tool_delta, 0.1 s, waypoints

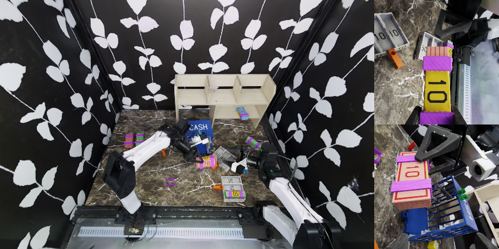R 200 678 365, -91 17 37, 7 -83 56, 74. L 69 688 348, 74 61 -29, 13 -55 -82, 31. Camera 883, 1 77 64, 100 -1 0

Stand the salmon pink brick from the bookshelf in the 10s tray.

R470523491483497511501 L520484507512506500484
